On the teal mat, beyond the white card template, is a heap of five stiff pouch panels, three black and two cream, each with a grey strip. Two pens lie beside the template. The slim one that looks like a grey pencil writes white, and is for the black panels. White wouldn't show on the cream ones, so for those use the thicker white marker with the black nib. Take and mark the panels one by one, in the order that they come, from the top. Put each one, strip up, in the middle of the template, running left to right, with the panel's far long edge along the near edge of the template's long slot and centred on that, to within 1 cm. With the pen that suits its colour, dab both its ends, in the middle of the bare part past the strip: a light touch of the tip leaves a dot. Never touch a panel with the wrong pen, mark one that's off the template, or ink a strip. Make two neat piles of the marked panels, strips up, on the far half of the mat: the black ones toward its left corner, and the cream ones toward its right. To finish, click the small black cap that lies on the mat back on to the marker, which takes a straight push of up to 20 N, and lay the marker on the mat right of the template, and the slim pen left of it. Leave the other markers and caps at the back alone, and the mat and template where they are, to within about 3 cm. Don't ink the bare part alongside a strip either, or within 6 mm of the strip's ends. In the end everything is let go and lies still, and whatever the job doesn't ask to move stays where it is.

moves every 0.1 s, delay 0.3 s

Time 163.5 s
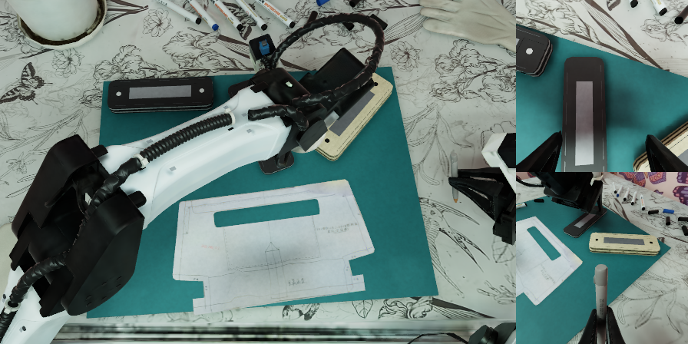C567 R567653313428546552558499582008 L505665344487581558593490535077

L487517500498497505500
L487517500498497505500
L488514499499497505500
L490510498499498504500
L494504498
L498501499
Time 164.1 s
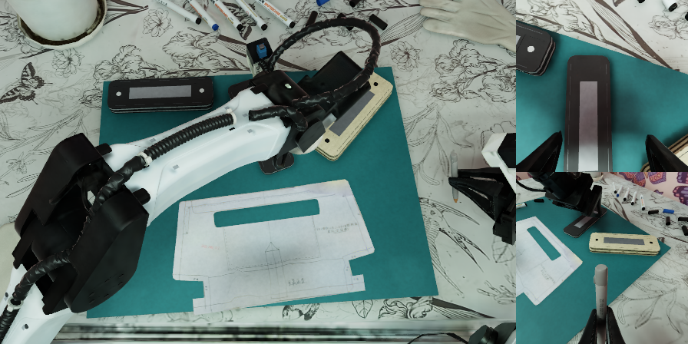C567 R567653313428546552558499582008 L503668345485581557593492536077

hold
hold
hold
L499505500499500501500
L498510500498500502500
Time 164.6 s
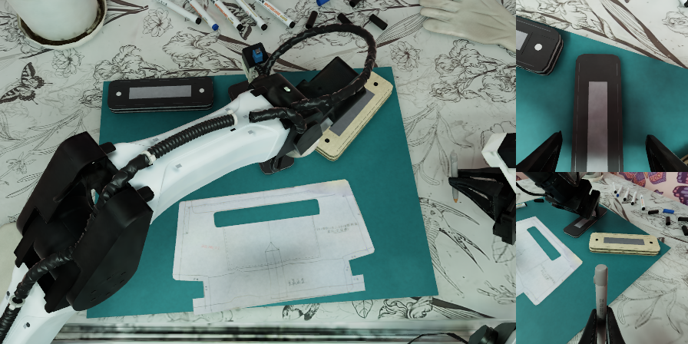C567 R567653313428546552558499582008 L501670344481581556592495538077

L497515499498500502500
L497516499498500502500
L499511499
L500507500499500501500
L501504501
L502502501
L503499502
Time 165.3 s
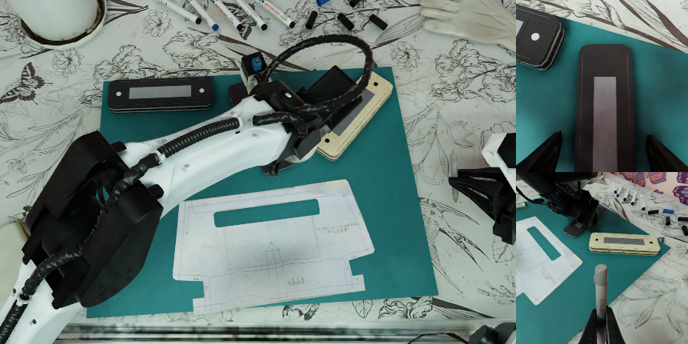C567 R567653313428546552558499582008 L500675343479582554592499538077

L503497502
L504497503
L504497503
L504497503
L503497502
L502497501
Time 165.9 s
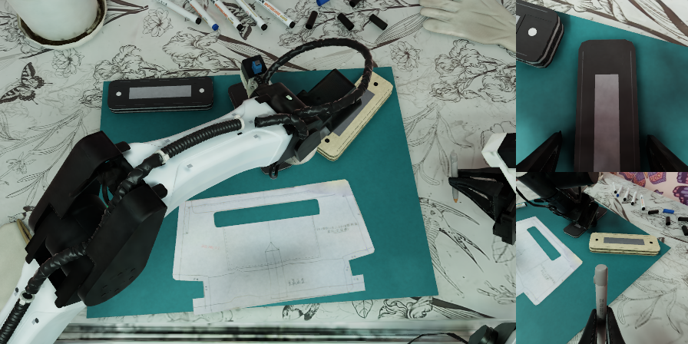C567 R567653313428546552558499582008 L500676343478582553592500538077

L501498501
L501498500
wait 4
L500499500500500499470
L500499500500500499470
L500499500500500500484
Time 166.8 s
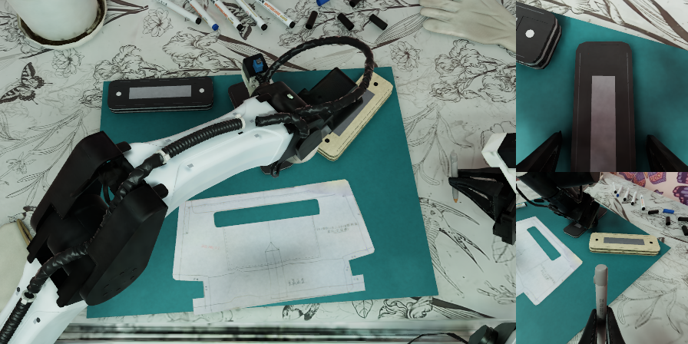C567 R567653313428546552558499582008 L500676344478582553592500538077

L500499500500500500493
L500499500500500500493
L500499500500500500493
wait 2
L506478504504501495490
L512457509507503491490
L518440508511511488490
L524425507515519486490
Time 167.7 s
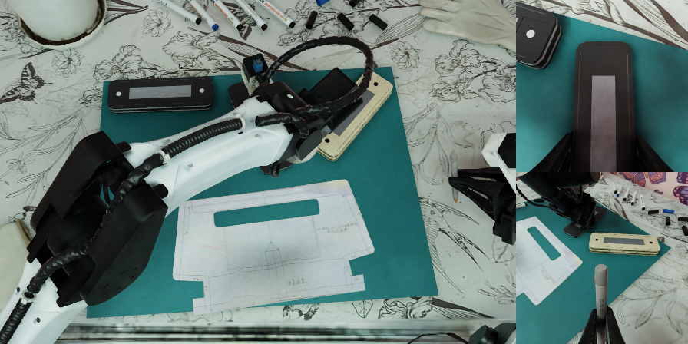C567 R567653313428546552558499582008 L500676343478582553592500538055

L523430493515533490490
L525441483515543494490
L522463471513550499490
L524476465512553501490
L525485461511555502490
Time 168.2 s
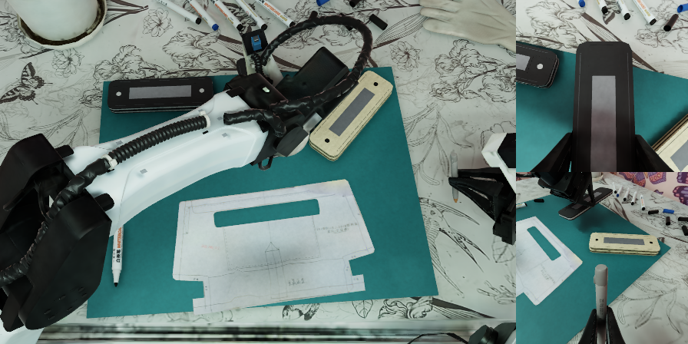C567 R567653313428546552558499582008 L501659343494577564597489522055

L525486459511556501490
L523486459511557500490
L522487458511557499490
L520489457511557498490
L517491456510557498490
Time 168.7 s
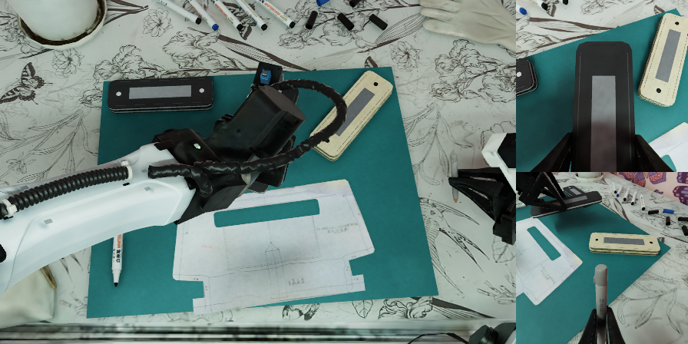C567 R567653313428546552558499582008 L501659328526576560593497464055

L513492457510555498490
L511491456509554497490
L510493456507548496490
L508497456505542496490
L505511462500530499490
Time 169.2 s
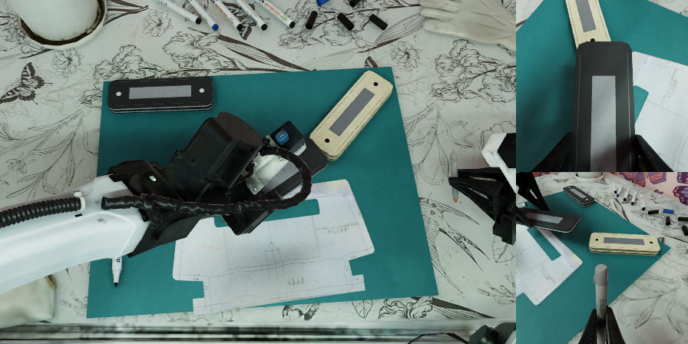C567 R567653313428546552558499582008 L502662312552577537554504416055

L502523469496519501490
L502527478495512502490
L501531482493508503490
L501525485494506501490
L503516487495505499490
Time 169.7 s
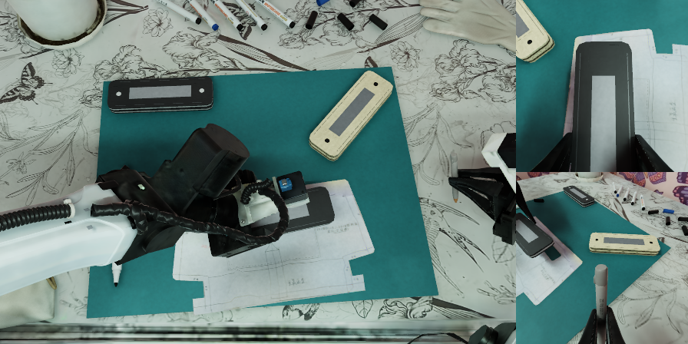C567 R567653313428546552558499582008 L502666302558579518522505403055

L505507489497505497490
L507503490498505496490
L507502491498505496490
L507501491498505496490
L507501491498505496490
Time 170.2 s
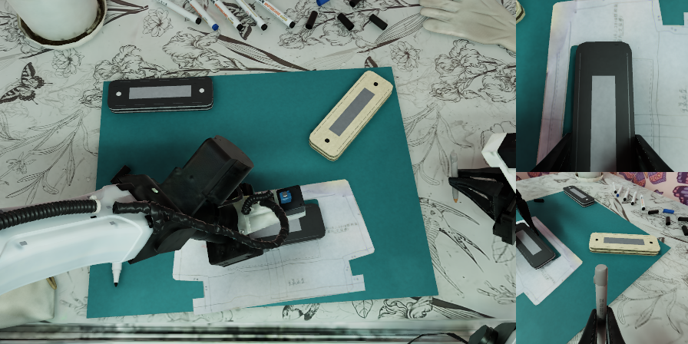C567 R567653313428546552558499582008 L500674300554583513520502402055

L507501491498505496490
L506501492499505496490
L505500494499504497490
L504499496500502498490
L503499499
hold
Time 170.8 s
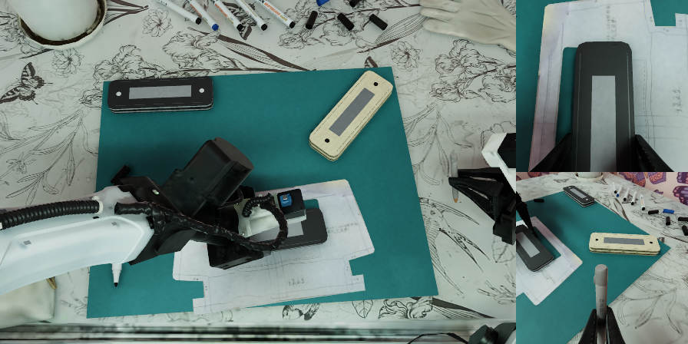C567 R567653313428546552558499582008 L501675299556582510518500402055

hold
hold
hold
hold
L499500500500500500524
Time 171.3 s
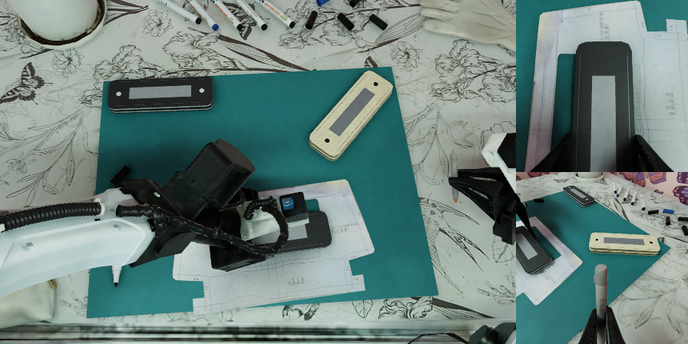C567 R567653313428546552558499582008 L502675298557581509516500401055

L499500500500500500524
L499500500500500500516
hold
hold
hold
hold
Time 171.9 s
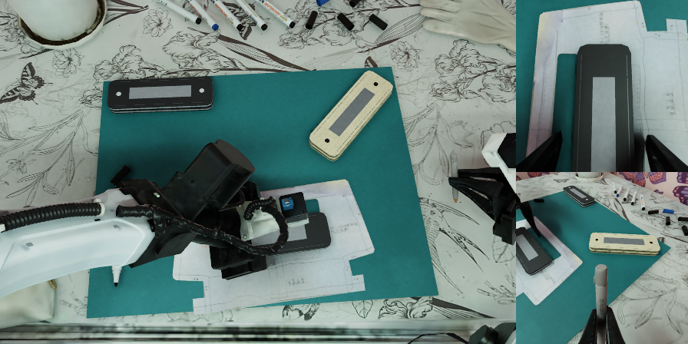C567 R567653313428546552558499582008 L502675298558581509516500401077

hold
R499490507500506497493 L501486502502500498500
R499481514501513494493 L503473503504501495500
R482469519502522493493 L494461500505502494500
R469464522503529494493 L486451497506503494500
R450475520497534502493 L465451490504503496500
R442484523492540510493 L448456487
R433497520489540511493 L435465487500499498500
R428504519489541510493 L432469487500496497500
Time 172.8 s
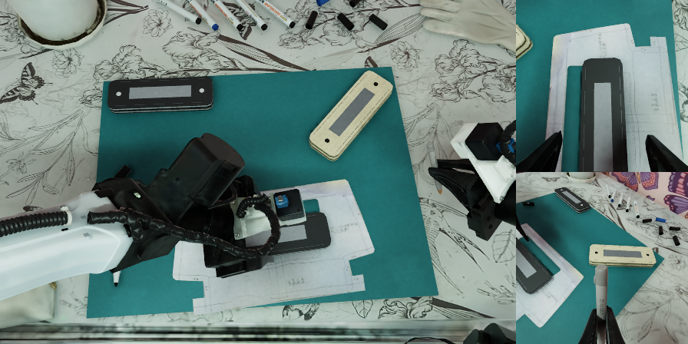C567 R555645313437550560564490576008 L501664297562577512514504401077

R436508515493534504493 L430481485500491495500
R449510517496528501493 L430489483500488492500
R473505521501522499493 L430500477499486491500
R484499521504514500493 L431506474498486490500
R493492521506510502493 L435507473498486489500
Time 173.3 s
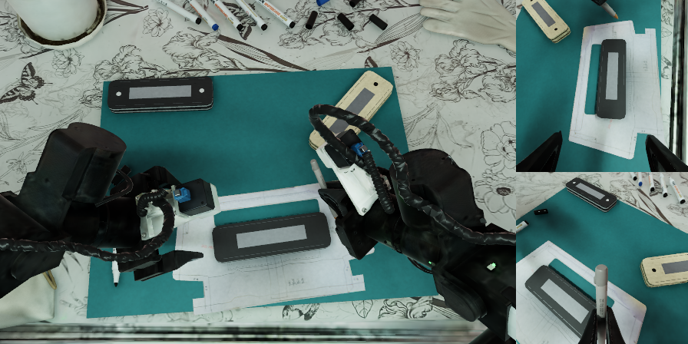C567 R520654306448566554574503567008 L475650294566572522524508403077

R495492518505506502493 L438507473498487488500
R494487517506505503493 L442504479499486487500
R493483517508504505493 L446500483501486486500
R493481516508504505493 L458500489501488489500
R494482516508504505493 L468498495501490492500
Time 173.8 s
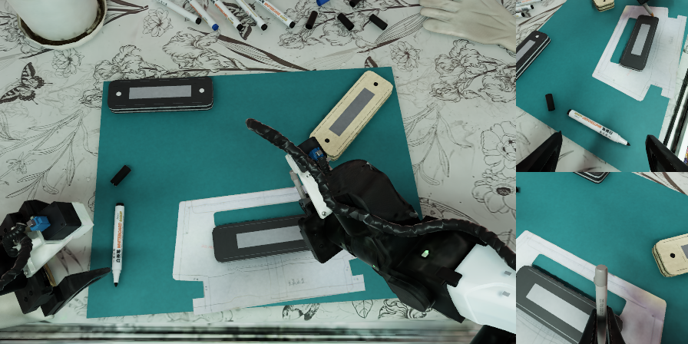C567 R516662307460574553581501559008 L443652288563563545554506416077

R494482515508504505493 L488493498503497496500
R494482515508504504493 L497489500504500498500
R495484514507503504493 L502488500504502499500
R495487510505502503493 L502489500503501498500
R497493506503501502493 L501489500
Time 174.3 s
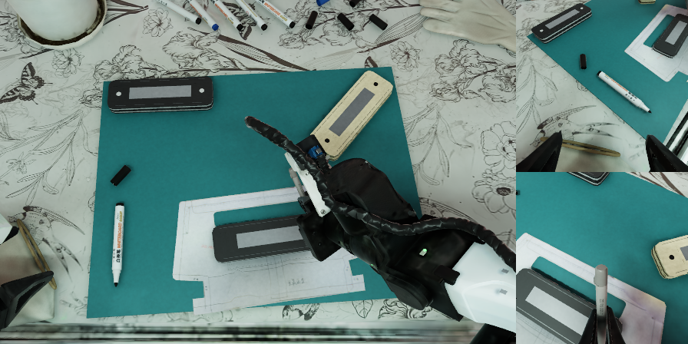C567 R516662308460573555581501558008 L425656286557559557571499430077

R500498502 L501490500
L501491500
R501502499 L502495500
R501502499 L501498500
R501502499
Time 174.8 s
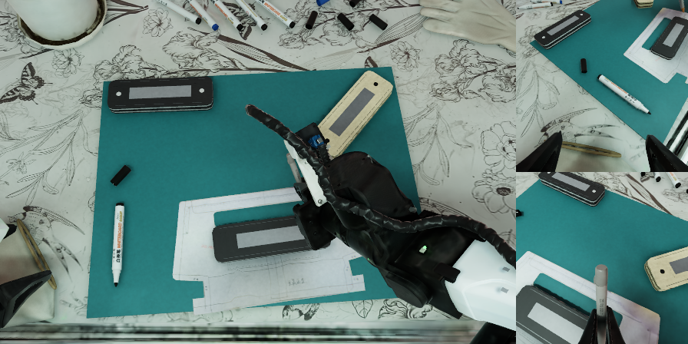C567 R514658311459568560583501556008 L425654286558557558570501429077

R501502499
R501502499
R501502499
R500502498
R500502498
R500502498
R501502499
R501502499
R501502499
R500502499
R501502499
R501502499
R501502499
R500502498
R500502498
R502511497497500497493
R505521496494500495493
R506525495493500494493
R505523495494500494493
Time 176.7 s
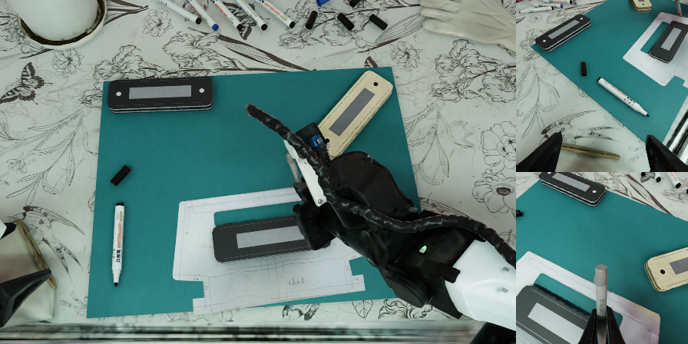C567 R514658311458568560583501556008 L425653286559556558570500429077

R504516495495500495493
R505513495496500496493
R507514493495500495493
R509517490494500494493
R509517490494500494493
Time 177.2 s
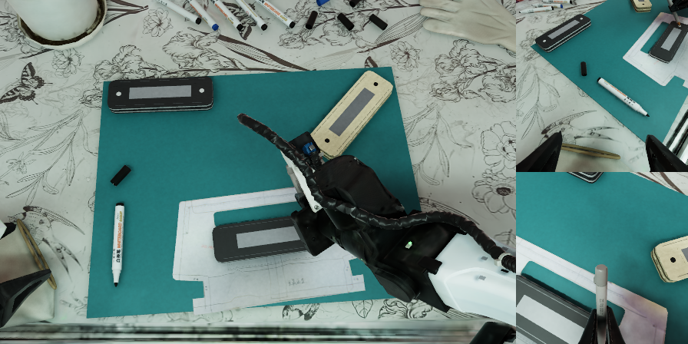C567 R515665310462574555582499557008 L425653286559556558570500429077

R510518490494500494493
R511518490494500494493
R511518489494500494493
R510518489493500494493
R510518489493500494493
R504496496500500500493
R498473503507500506493
R497468503508502507493
R495466505508504507493
R483473502504505505493
R469475501502506503493
R446473500501505504493
R434477500501506505493
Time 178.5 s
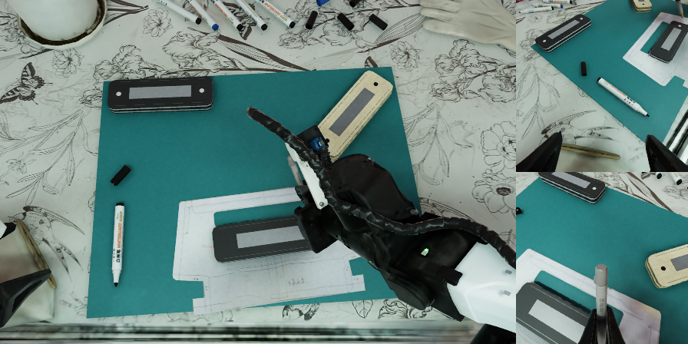C567 R514658310459569560583501556008 L425653286559556558570500429077

R434491498500505504493
R438501496500505502493
R457509498500504500493
R469511501500503499493
R486507504501504499493
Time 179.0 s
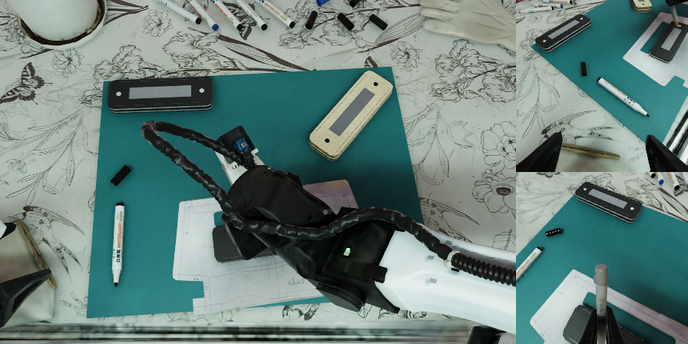C567 R490653306456569557581504558008 L425653286559556558570500429077

R492502505501503500493
R494496505502503501493
R494492505503502502493
R494492505503502502493
R494492505503502502493
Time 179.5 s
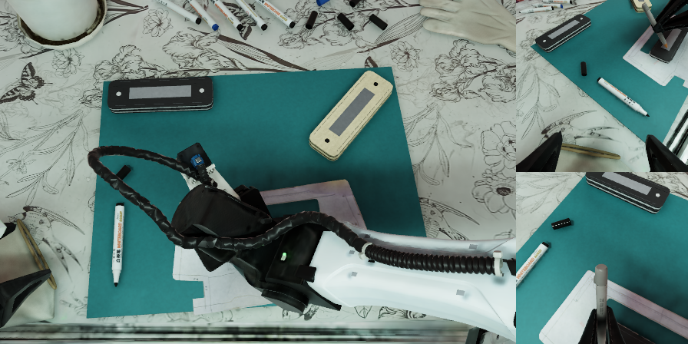C567 R482660304459573555582502558008 L425653286559556558570500429077

R494492505503502502493
R494492505503502502493
R495493504502502502493
R497495503
R499498501
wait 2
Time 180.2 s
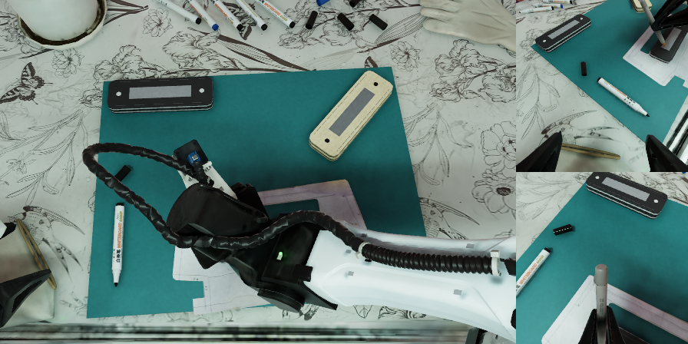C567 R480659305459571557582502557008 L425653286559556558570500429077

hold
hold
R501509499499499497493
R502518499498499495493
R503523498497499494493
R504522498497499494493
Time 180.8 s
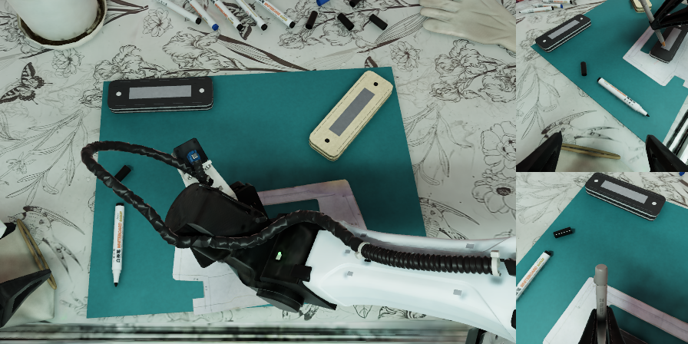C567 R480658305459571558583502556008 L425653286559556558570500429077

R505517497498499495493
R506515496498499495493
R508517495497499494493
R511520493495499493493
R512521493495499493493
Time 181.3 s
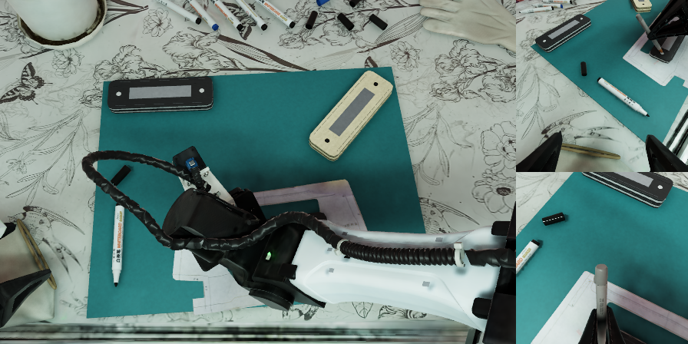C567 R481665305463574556583499556008 L425653286559556558570500429077

R512521492495499492493
R512521492495499493493
R512521492495499492493
R512521492495499493493
R512521492495499493493
R505498497499499500493
R498474501502499507493
R503476496498501505493
R509479491493503502493
R509489483481509495493
R508498476471514489493
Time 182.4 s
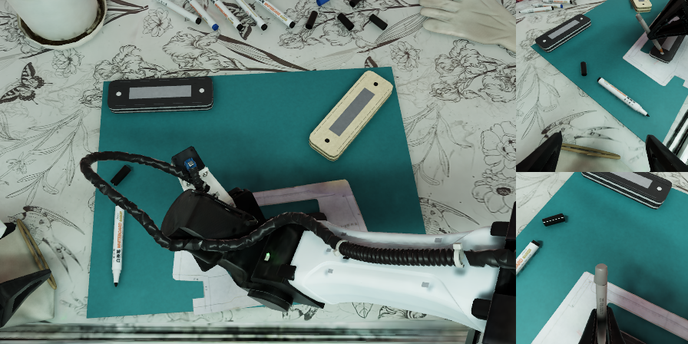C567 R481663305463573557583499556008 L425653286559556558570500429077

R499503471462518486493
R497515465455520482493
R496526462451521480493
R496529461450522480493
R493531466453521482493
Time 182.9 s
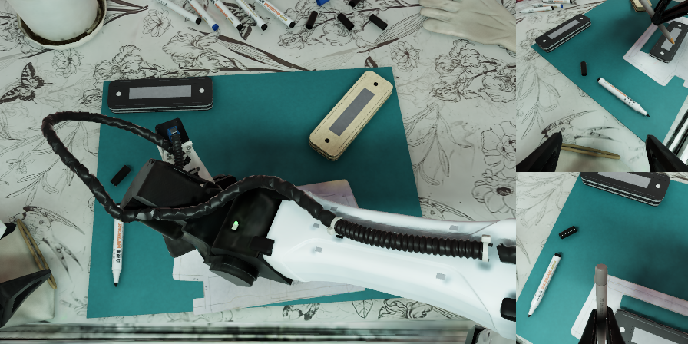C567 R474654303470584545590510543008 L425653286559556558570500429077

R490531471457519484493
R493533480468514487493
R496534485476510489493
R506526486484505491493
R509518490490502493493
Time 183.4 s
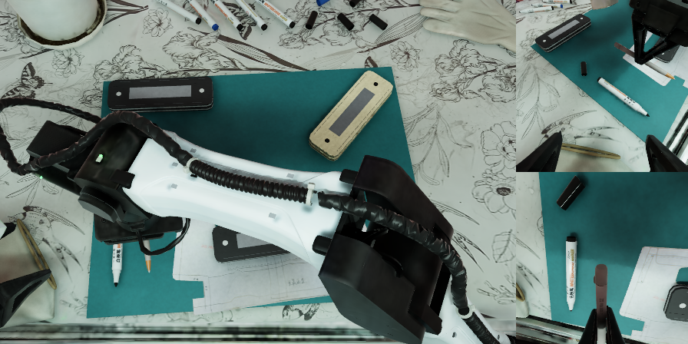C567 R458663298487599505598512516008 L425653286559556558570500429077

R513508492493501494493
R512503493494501495493
R512503494495501495493
R512504493495500495493
R512505493494500495493
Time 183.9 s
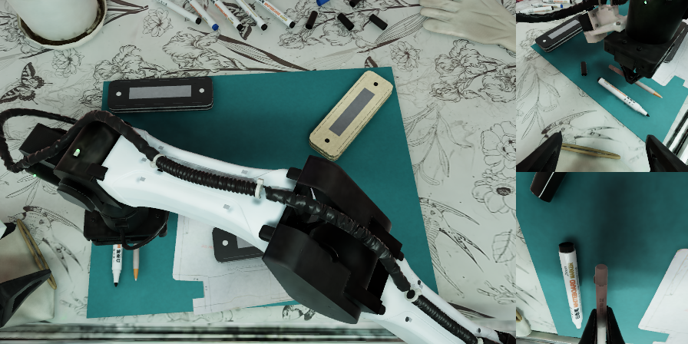C567 R455671296492599494599509510008 L425653286559556558570500429077

R513505494494500495493
R511505494495500495493
R508503497497500497493
R505501498
R502499499
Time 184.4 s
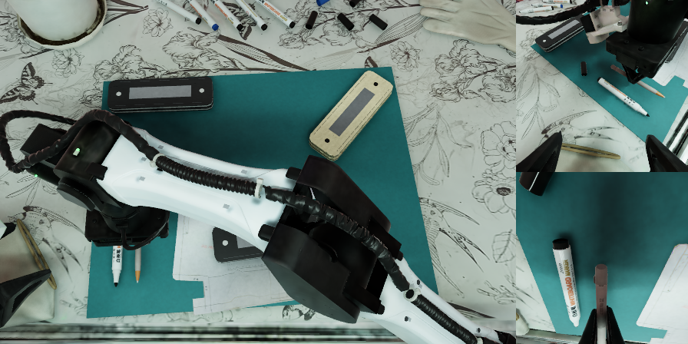C567 R456672296494599492599507509008 L425653286559556558570500429077

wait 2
R503504500499500498493
R505509501
R506514500499500497493
R505518499498500496493
R503517499499499497493
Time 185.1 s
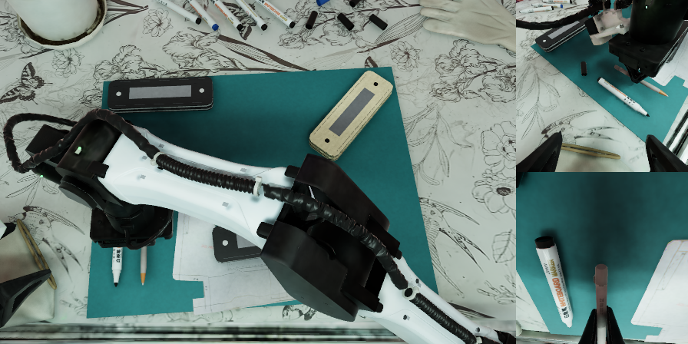C567 R458672295496599489600505509008 L425653286559556558570500429077

R501514499
R499508500
R499505501
R499505500
R499505500
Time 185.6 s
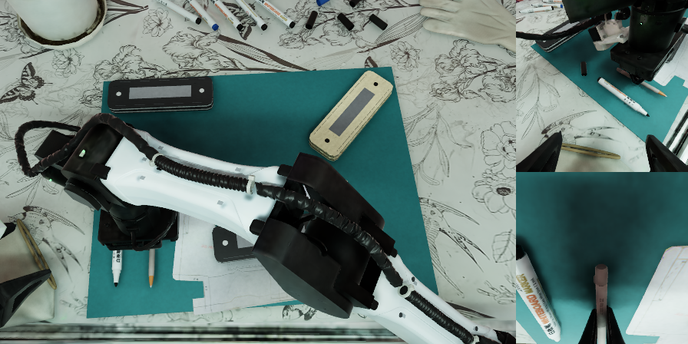C567 R460676295500599488600501508008 L425653286559556558570500429077

R499505500
R499505501
R499505501
R499505500
R499505500500499500523
R499505500500499499523
R499504501500500499518
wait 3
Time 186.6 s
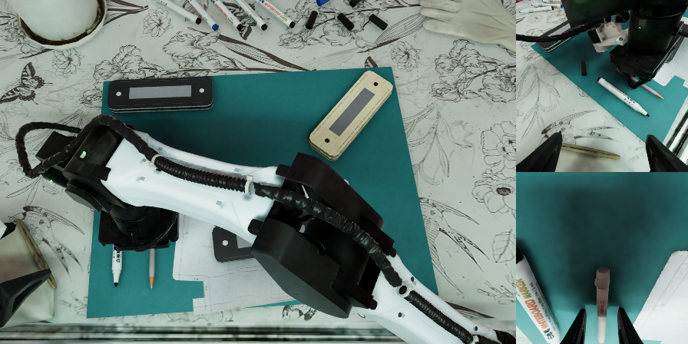C567 R460677295500599488600501509029 L425653286559556558570500429077

hold
hold
R494482505503500505500
R488464509507499511500
R493446516512497516500
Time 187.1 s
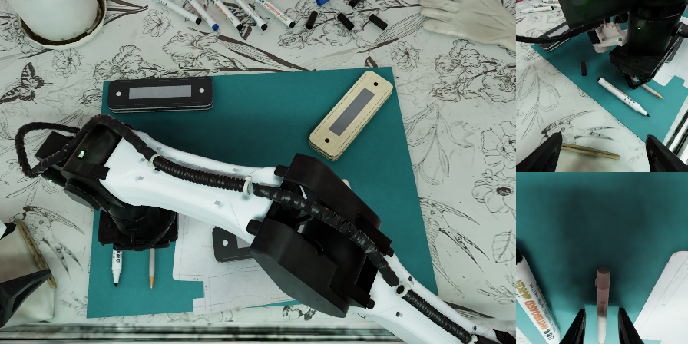C567 R460677295500599487600501509030 L425653286559556558570500429077

R498429522518494521500
R523421528523491522500 L500498508501497503500
R540424535527488522500 L500497516502494506500
R558440537529486519500 L520496524504496507500
R562454539532484517500 L538498530505498505500
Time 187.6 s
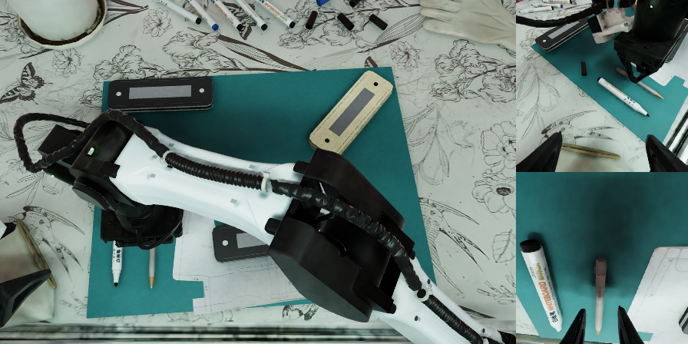C567 R462671297493600494599508513030 L425653286558557558571500429077

R564466536534481515500 L559504527502503503500
R564470534535479515500 L567506529501504502500
R563472532536476515500 L570509526500506504500
R563472530537475514500 L571511524500508505500
R561474527536472514500 L570510522501510506500
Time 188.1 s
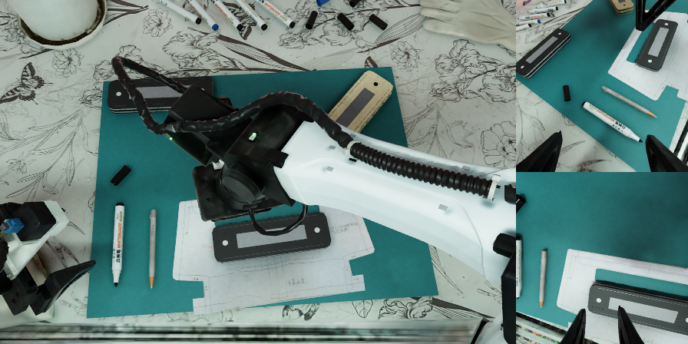C567 R492657306478596518594516530030 L444653291562560551557509419077

R559476523536469514500 L573502525504511505500
R558477522536468514500 L575498526505512504500
R557478518536466513500 L577500522504513504500
R556478517536467513500 L572503521503511504500
R556479515537468514500 L569506518502510503500
